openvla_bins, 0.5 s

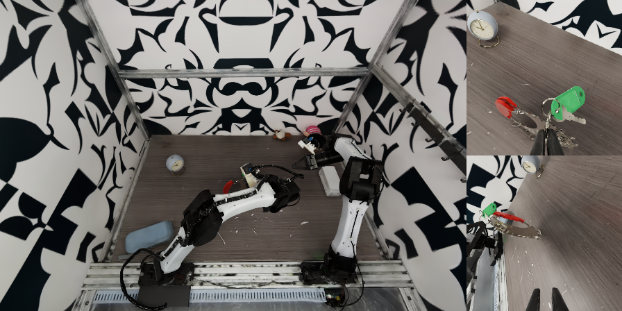R 284 48 904, -92 26 29, 31 3 95, 12. L 54 109 808, -43 -27 86, 83 -48 27, 1. Camera 885, 1 -62 -78

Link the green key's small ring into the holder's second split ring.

128 128 128 128 128 128 32 128 114 112 122 127 125 0
